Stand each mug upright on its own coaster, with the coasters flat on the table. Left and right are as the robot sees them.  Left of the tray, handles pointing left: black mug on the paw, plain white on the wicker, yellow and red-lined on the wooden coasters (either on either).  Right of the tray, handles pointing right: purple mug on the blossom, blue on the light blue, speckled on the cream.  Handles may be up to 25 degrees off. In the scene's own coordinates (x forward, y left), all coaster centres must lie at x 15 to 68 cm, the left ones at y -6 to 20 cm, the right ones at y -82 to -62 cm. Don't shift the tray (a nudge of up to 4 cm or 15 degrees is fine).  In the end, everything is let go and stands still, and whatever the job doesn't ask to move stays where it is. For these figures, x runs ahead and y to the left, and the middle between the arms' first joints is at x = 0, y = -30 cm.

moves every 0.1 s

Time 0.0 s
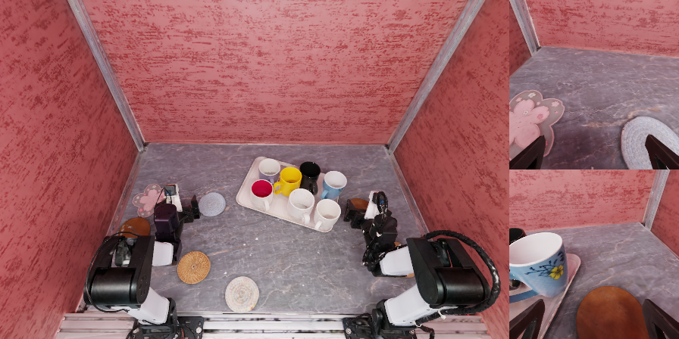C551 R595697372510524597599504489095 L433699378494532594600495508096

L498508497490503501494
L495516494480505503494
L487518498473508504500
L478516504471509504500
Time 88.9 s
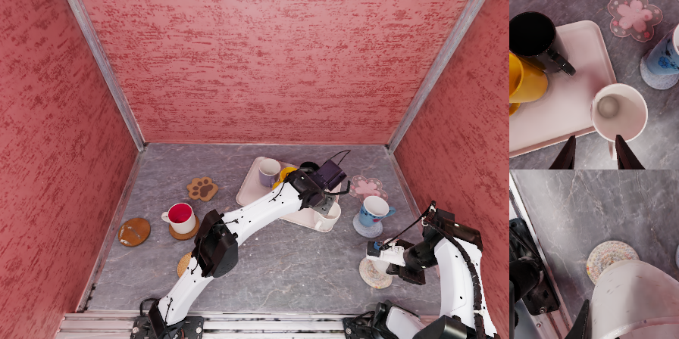C551 R595692310479598506528500596009 L552682364535583544581497441039

R494501494501499503491 L510513515507494499500
R494501495500499503491 L509514515506495500500
R494500496 L508515514506495500500
R495499498 L507515512505496500500
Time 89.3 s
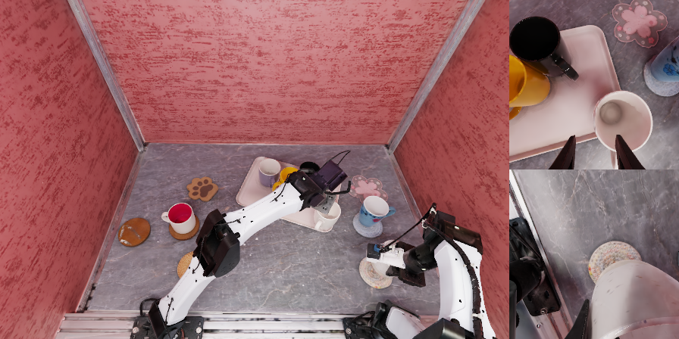C551 R595692309478597506527500596009 L553684367534582547583499444039

R496499498 L506509508504497500500
R497500499 L504504504503498500500
L502502501
hold
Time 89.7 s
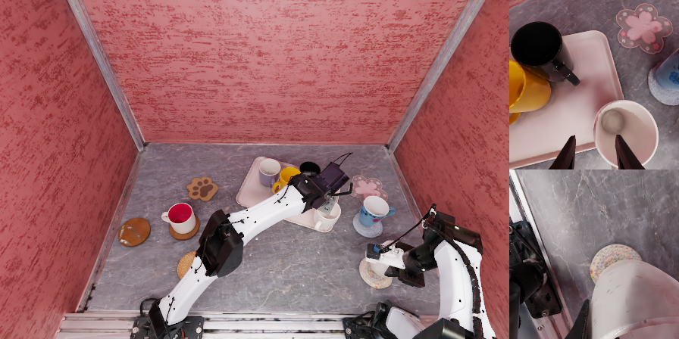C551 R594692309477597506527501596009 L554685369533580551584500445039

hold
L499502499
L499502499
L499502499
L499502499
L499502499
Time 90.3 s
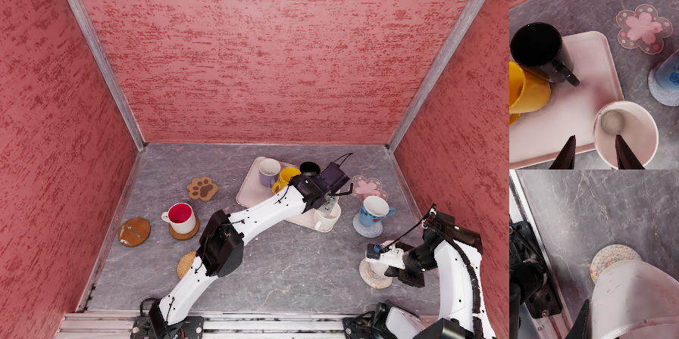C551 R594692309476597506527501596009 L555685369533579551584501446039

L499501499
L499500499
hold
hold
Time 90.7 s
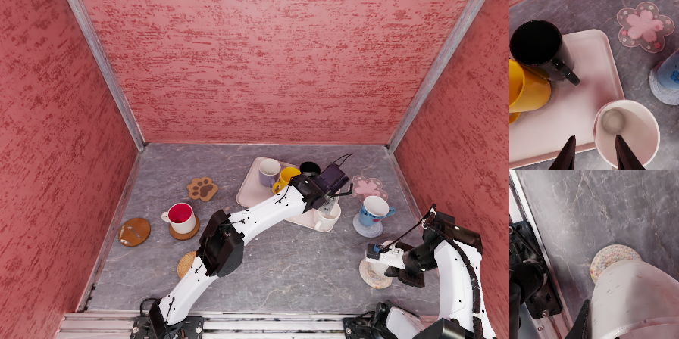C551 R594692309476597506527501596009 L554686369532580551584501446039

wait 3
L501498500
L505505504501501498500
L509513508501501496500
L510522509501501497500
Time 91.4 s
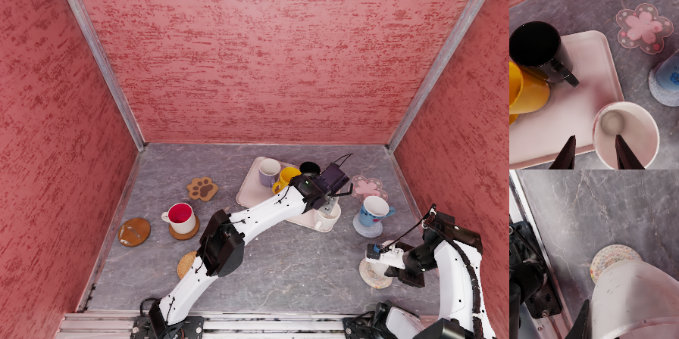C551 R594692309476597506527501596009 L555686369533579551584500445039

L509532508
L507533507
L506530507
L505522507500501499500
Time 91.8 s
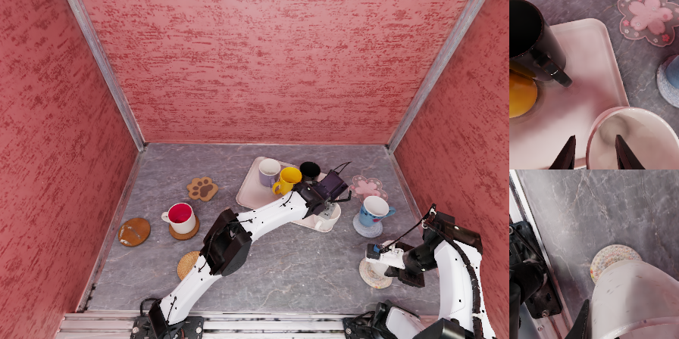C551 R594692309476597506527501596009 L557697370533580550584500445039

L504517507
R501500502501500499491 L502513507
R502500504 L500511506
R503510504503500499491 L499509505500501500484
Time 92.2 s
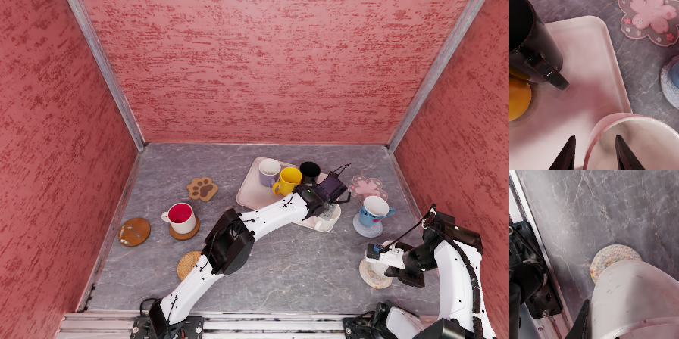C551 R594693309476597506527501596009 L558700371533580550584500445036

R504521504503500498491 L499508504500501500484
R502526503503500498491 L499507503500501500467
R502523503503500498491 L500506503500501500475
R504518506504500498491 L498508501499501501487
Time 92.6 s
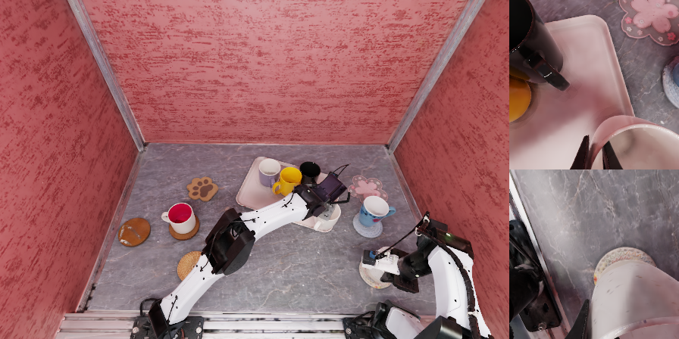C551 R593701307476597505527502596009 L558700371533580550583500445014

R504515507504500498491 L496509500499501502487
R503514505503500499491 L493500498497501504487
R502514503501500499491 L490491496496501505490
R501509503 L491474496496501505490
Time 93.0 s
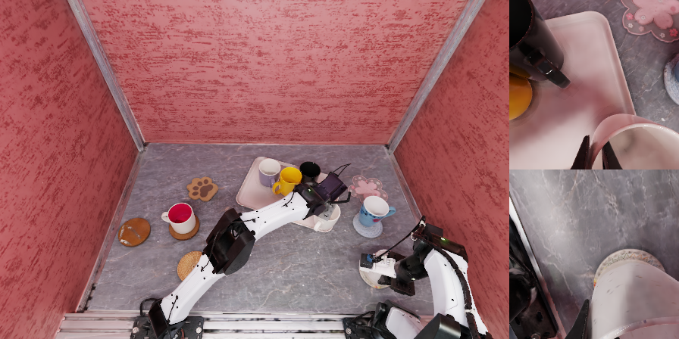C551 R593705307476597505527502596009 L557700371531581549583501445013

R501504503 L492458497498501503490
R501501501500500500531 L498447501501503498490
R500500498499500501531 L501443502503504495490
R498488495498500501523 L499443500503509492490
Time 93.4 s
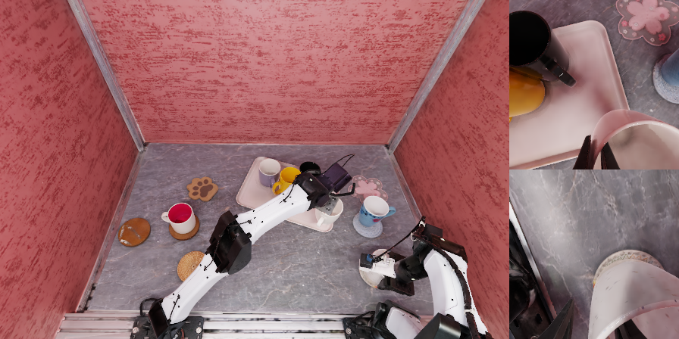C551 R593705307476597505528502596039 L557688370531583547582502443011

R496475492496499502500 L496446498502513491490
R497459496497500502500 L481441490500521491490
R498450499498500501500 L469420484500527488490
R492456511499500504500 L454400480503534485490
